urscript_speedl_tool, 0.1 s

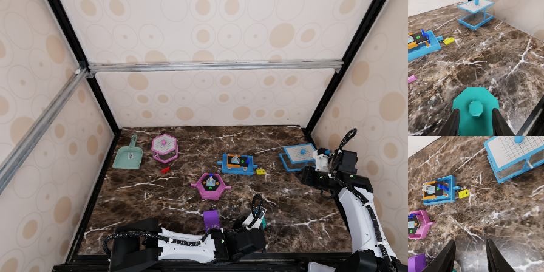R 382 710 431, -22 77 60, 91 38 -14, 37. L 186 784 279, 57 50 66, 76 -1 -65, 36. Camera 907, -1 74 67, 100 1 0

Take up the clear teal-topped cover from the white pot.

speedl(in_tool([0.000, 0.000, 0.000, 0.00, 0.00, 0.00]), a=5) # right
rq_move(152) # right
speedl(in_tool([-0.008, -0.004, 0.027, 0.00, 0.00, 0.00]), a=5) # left
rq_move(158) # left
